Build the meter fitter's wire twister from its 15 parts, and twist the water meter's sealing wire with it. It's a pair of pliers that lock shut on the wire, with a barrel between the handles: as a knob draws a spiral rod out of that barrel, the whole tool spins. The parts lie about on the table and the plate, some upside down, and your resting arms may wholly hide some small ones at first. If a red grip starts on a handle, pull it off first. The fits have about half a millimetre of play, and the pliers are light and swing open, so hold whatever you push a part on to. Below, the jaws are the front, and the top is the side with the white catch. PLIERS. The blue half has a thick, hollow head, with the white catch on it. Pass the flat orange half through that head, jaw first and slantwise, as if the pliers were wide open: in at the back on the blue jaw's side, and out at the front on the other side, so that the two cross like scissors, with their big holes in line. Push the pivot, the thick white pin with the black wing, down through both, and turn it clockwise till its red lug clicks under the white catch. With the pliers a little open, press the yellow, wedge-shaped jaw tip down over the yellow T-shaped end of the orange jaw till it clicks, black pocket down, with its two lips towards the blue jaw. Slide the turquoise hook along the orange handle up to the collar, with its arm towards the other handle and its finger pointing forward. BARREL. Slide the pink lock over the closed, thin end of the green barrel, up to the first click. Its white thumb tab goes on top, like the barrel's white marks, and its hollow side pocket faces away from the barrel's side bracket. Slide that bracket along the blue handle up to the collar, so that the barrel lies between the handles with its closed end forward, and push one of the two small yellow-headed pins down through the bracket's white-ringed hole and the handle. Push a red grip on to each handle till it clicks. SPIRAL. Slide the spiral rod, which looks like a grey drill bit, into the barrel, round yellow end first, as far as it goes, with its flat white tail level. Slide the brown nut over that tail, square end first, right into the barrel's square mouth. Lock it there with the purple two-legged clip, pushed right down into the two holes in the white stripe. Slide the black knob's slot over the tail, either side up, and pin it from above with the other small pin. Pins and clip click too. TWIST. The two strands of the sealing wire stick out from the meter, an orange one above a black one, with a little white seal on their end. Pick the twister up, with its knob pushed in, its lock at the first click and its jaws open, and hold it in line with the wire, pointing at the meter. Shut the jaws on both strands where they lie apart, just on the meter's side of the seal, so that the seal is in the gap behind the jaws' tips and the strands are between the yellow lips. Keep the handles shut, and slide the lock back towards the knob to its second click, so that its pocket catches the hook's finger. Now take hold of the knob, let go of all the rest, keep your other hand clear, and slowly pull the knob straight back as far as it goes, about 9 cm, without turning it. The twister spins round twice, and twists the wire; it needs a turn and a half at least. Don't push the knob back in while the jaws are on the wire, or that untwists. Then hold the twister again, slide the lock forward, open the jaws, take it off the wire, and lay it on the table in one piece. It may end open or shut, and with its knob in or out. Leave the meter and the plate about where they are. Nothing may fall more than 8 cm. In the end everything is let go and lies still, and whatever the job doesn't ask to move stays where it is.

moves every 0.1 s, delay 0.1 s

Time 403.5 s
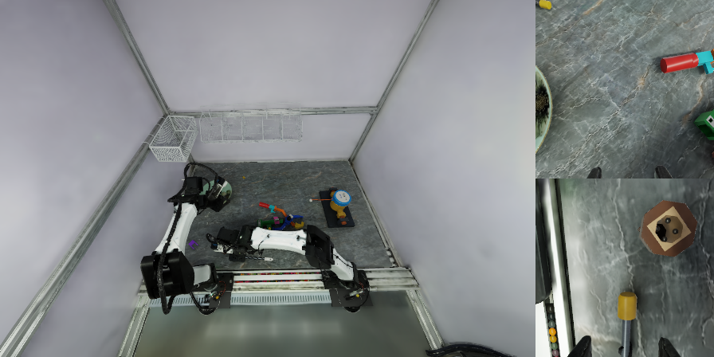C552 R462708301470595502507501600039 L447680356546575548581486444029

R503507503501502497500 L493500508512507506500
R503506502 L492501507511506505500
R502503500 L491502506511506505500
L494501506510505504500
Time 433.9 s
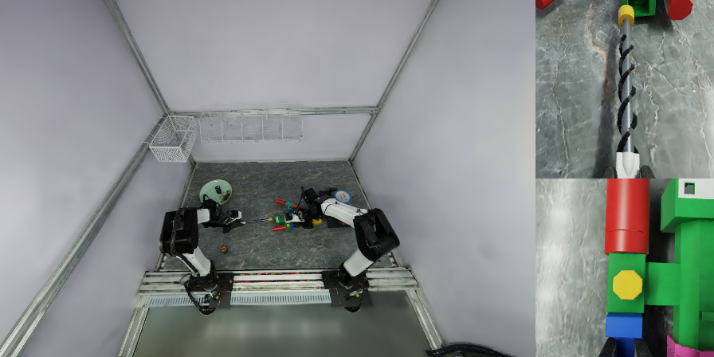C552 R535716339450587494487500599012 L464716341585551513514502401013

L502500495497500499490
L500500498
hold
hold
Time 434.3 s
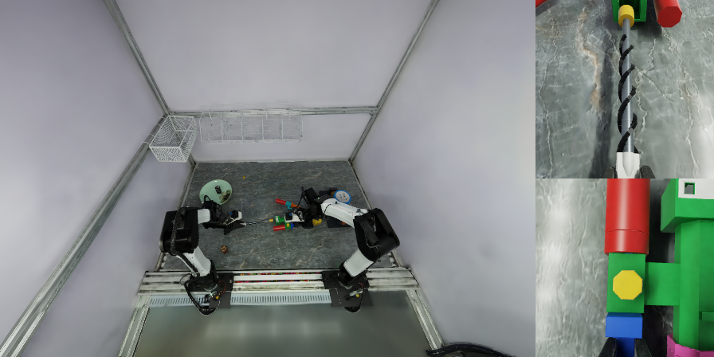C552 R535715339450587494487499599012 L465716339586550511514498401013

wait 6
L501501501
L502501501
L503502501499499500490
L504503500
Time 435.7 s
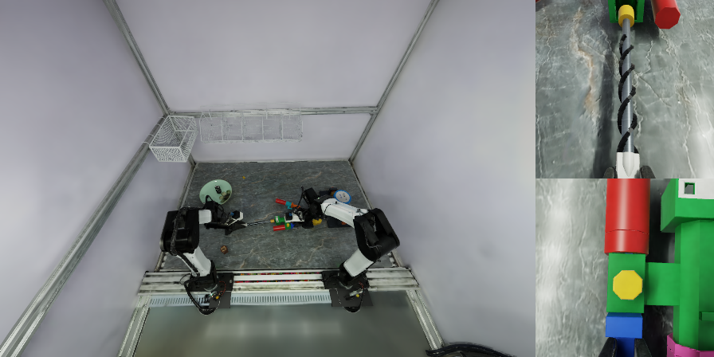C552 R535715339450587494487499599012 L467717339586550510514496401013

hold
hold
hold
hold
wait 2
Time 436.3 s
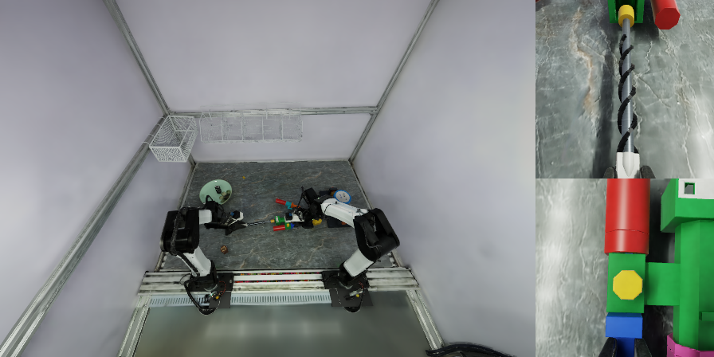C552 R535715339450587494487500599012 L467717339586550510514496401013

hold
L502502502500499501490
L505502503
L506502502
L506502501
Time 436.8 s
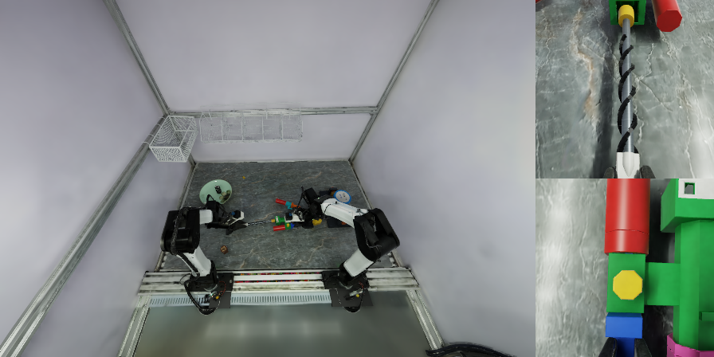C552 R535715339450587494487500599012 L468717340586550510514496401013

R499500500 L507502501
R499500500500500501490 L509501502
R499500500 L510500502
R499500500 L510500503
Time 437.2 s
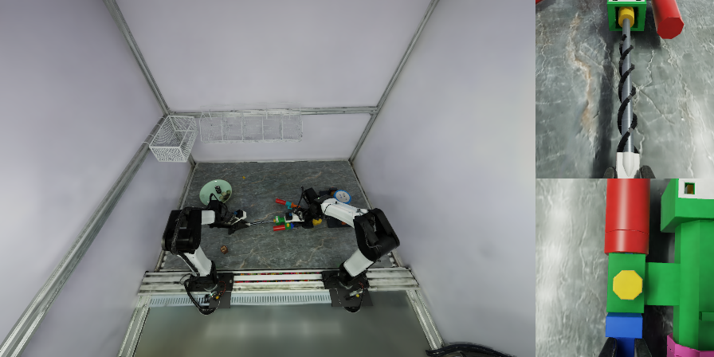C552 R535715339450587494487500599012 L472717340586549509513494401013

R498500499 L509500503
L508499504502498502490
L505498504503498502490
L506497503503499502490
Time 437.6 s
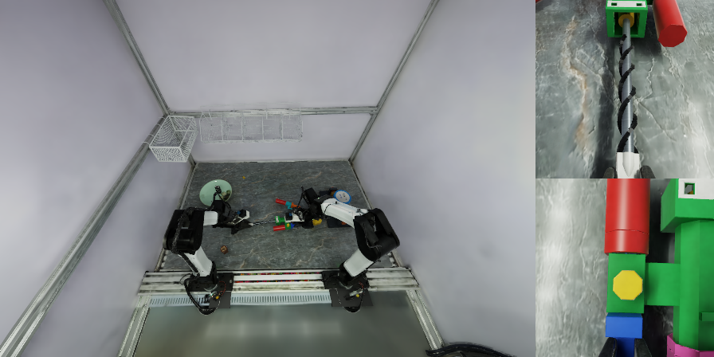C552 R535715339450587494487500599012 L475718340586550508514492401013

L506497503503499502490
L506498502503499502490
R500500500 L502499501503499502490
R501501500 L500499500503499502490
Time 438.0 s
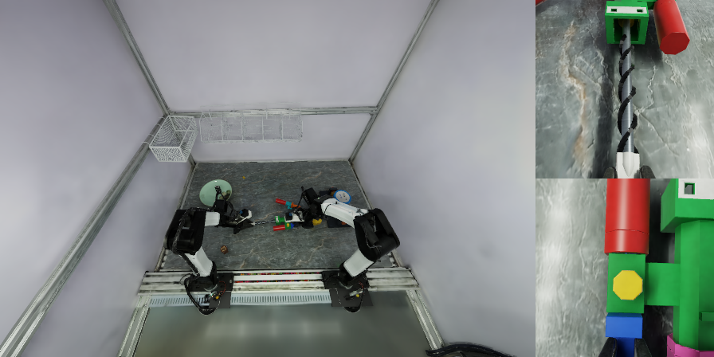C552 R535715339450587494487499599012 L477717340586550508514492401013

L498499500503499502490
L498499499503500502490
L498499500503500502490
L498499500502500502490
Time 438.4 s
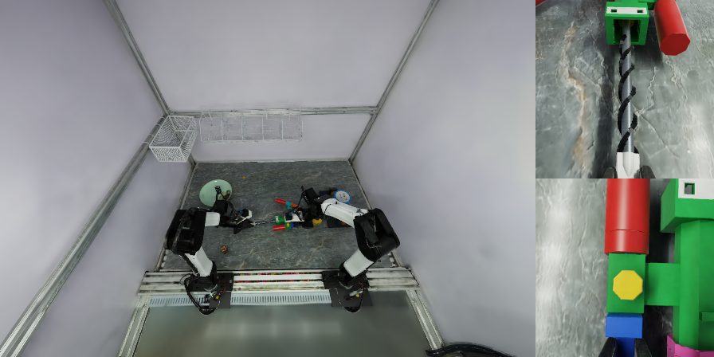C552 R534715339450586494487499599012 L477717340586550509514493401013

hold
R501501498
R501501498
R501501498
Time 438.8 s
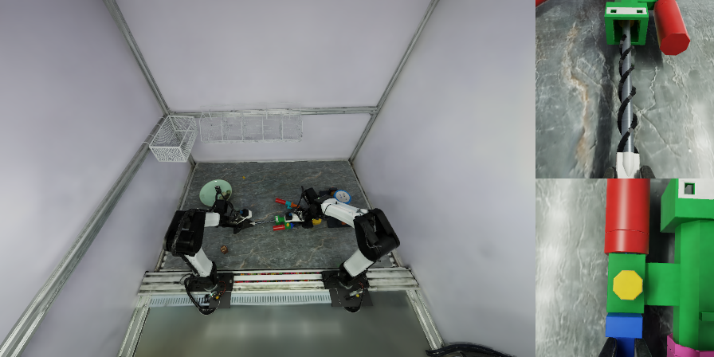C552 R534715339450586494487499599012 L477717340586550509514494401013

hold
hold
hold
hold
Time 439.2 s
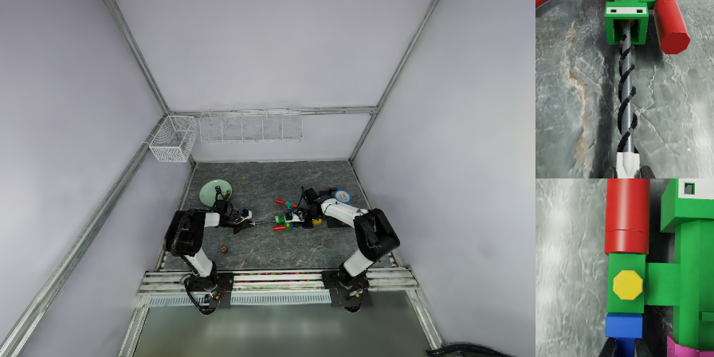C552 R534715339449586494487499599012 L477717340586551509514495401013

R497499499500499501490 L506496502502500501490
R494497499500498502490 L512491505503500502490
R495497499 L517492505503500501490
R495497500 L518496505
R496498501 L517499505500499499490
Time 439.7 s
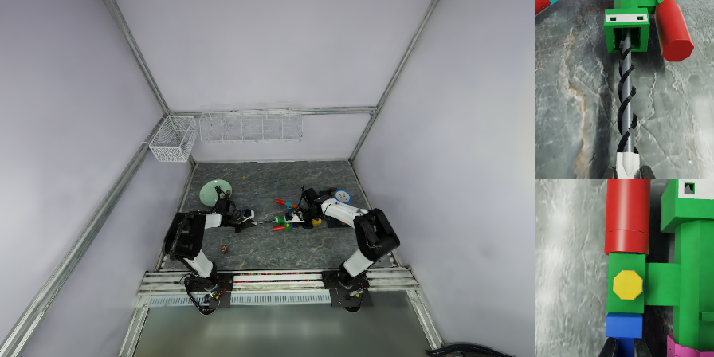C552 R534715338449585493486500599012 L481716341584553510513498401013

R496498501 L517500505
R496498501 L517500505
R496498501 L517500506
R497498502 L517499507
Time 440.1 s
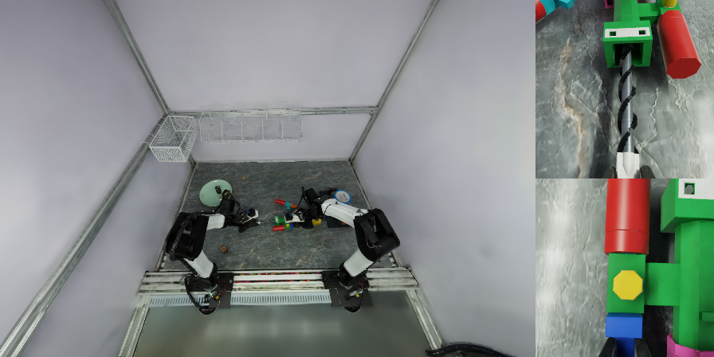C552 R534715338448585493486500599012 L485715341584553510513498401013

R498498503 L518498509
R498499503 L519497510500499497490
R498499503 L520496512501499497490
R498498503 L521495512502499497490
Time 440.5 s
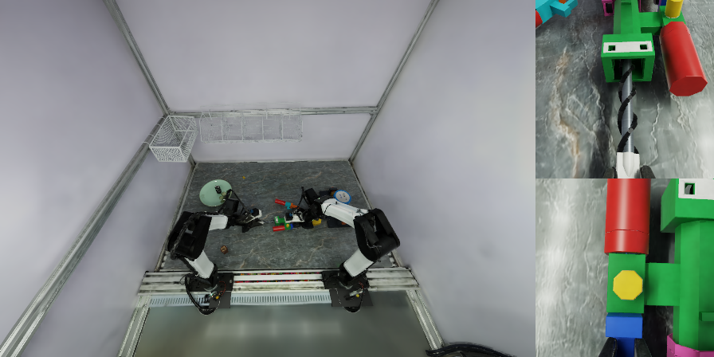C552 R534715338448585493486500599012 L490716341584553510514497401013

R498498503 L521495512502499497490
R498499503 L521495512502499497490
R499499503 L521495512502500497490
R499500502 L521495511502500497490
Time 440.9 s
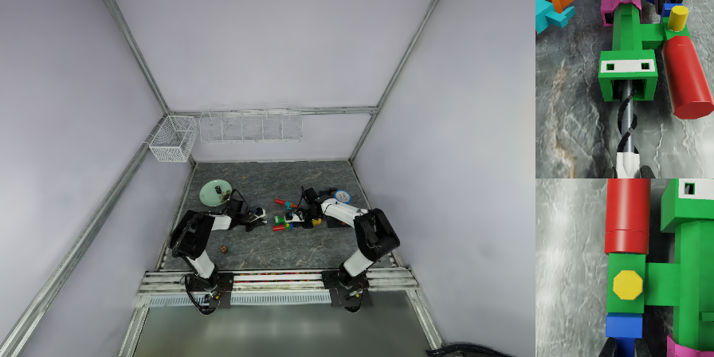C552 R534715339448585493486499599012 L494715342584553511514498401013

L521495511502500497490
L521495510501500497490
L521495509501500497490
L517496509501500497490
